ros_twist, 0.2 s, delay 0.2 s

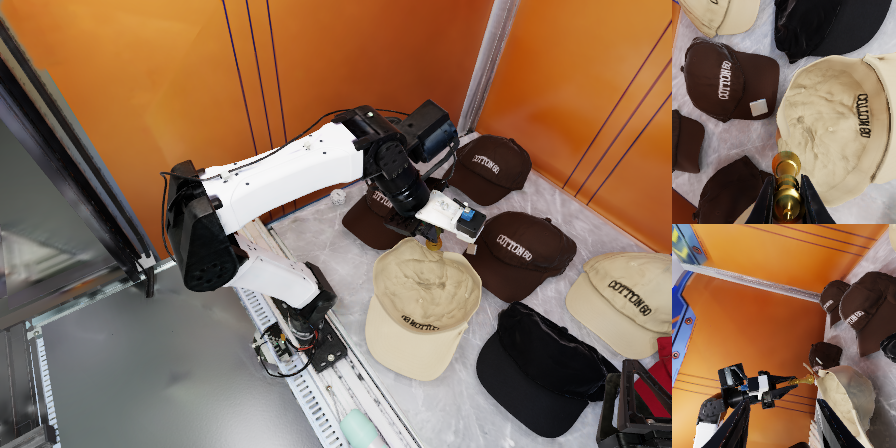R 220 -70 265, 64 76 4, 21 -12 -97, 45. L 232 239 205, 44 -32 -84, -89 -29 -36, 20. Camera -129 0 700, 35 54 -77, 83 -55 0

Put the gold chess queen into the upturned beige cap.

right_twist: {linear: {x: 0.000, y: 0.000, z: 0.000}, angular: {x: 0.00, y: 0.00, z: 0.00}}
right_gripper: {position: 0.045}
left_twist: {linear: {x: -0.004, y: -0.019, z: -0.104}, angular: {x: 0.03, y: -0.02, z: -0.11}}
left_gripper: {position: 0.012}
